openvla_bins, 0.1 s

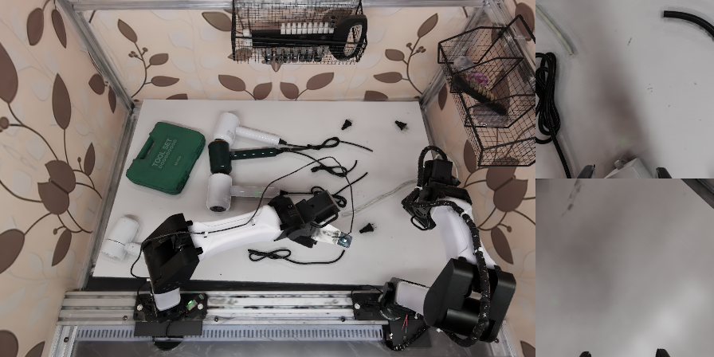R 439 99 905, 28 25 93, 62 69 -37, 33. L 131 137 872, 37 21 90, -36 93 -7, 32. Camera 946, -2 -47 -88

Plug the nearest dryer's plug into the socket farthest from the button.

128 128 128 128 128 128 94 134 129 130 122 132 116 89
